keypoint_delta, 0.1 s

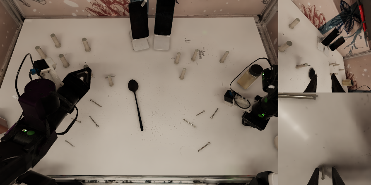R 378 683 227, 0 100 1, 61 -1 79, 23. L -162 509 316, 31 30 90, 58 -81 7, 24. Camera 700, -1 90 44, 100 1 0

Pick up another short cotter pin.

R499505496497501494503501501 L500500500503496500497504500
